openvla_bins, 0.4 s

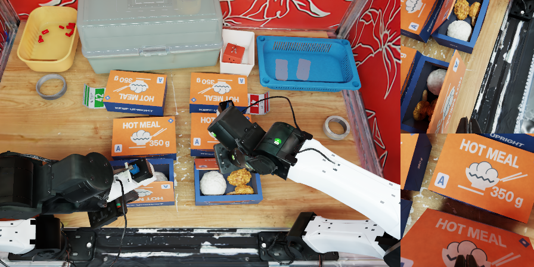R 64 46 768, -21 4 98, 95 -25 21, 0. L -137 126 645, 51 19 84, 35 84 -40, 0. Camera 852, 5 -47 -88

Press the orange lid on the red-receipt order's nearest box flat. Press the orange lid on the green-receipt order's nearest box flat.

129 156 134 129 126 126 0 125 129 167 116 99 103 0
